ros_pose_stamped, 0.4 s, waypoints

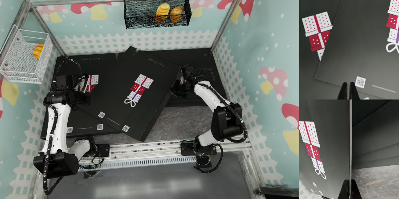R 315 -162 119, 25 45 -86, -44 -74 -52, 2. L 252 302 198, 51 -15 -85, -27 -96 1, 0. Camera -166 -7 965, 46 -2 -89, -2 -100 1
right_pose: {position: {x: 0.3152, y: -0.1619, z: 0.1187}, orientation: {x: -0.930, y: 0.253, z: -0.063, w: 0.260}}
right_gripper: {position: 0.0016}
left_pose: {position: {x: 0.2517, y: 0.3015, z: 0.1979}, orientation: {x: 0.952, y: -0.131, z: 0.275, w: 0.043}}
left_gripper: {position: 0.0000}

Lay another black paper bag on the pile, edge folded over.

right_pose: {position: {x: 0.2799, y: -0.2074, z: 0.1172}, orientation: {x: -0.915, y: 0.357, z: -0.049, w: 0.183}}
right_gripper: {position: 0.0000}
left_pose: {position: {x: 0.2603, y: 0.2486, z: 0.1950}, orientation: {x: 0.943, y: -0.158, z: 0.288, w: 0.056}}
left_gripper: {position: 0.0004}
